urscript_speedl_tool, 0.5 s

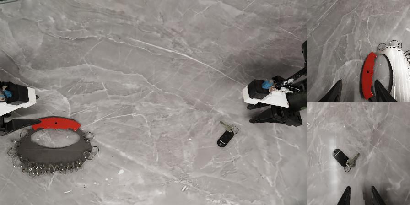R 231 713 203, -65 75 -13, -3 14 99, 30. L -266 674 201, 71 68 19, 18 9 -98, 53. Camera 754, 0 95 31, 100 0 0

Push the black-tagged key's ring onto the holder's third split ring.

speedl(in_tool([-0.003, 0.001, 0.013, 0.00, 0.01, 0.00]), a=5) # right
rq_move(175) # right
speedl(in_tool([0.002, -0.001, 0.003, -0.06, -0.01, 0.03]), a=5) # left
rq_move(112) # left
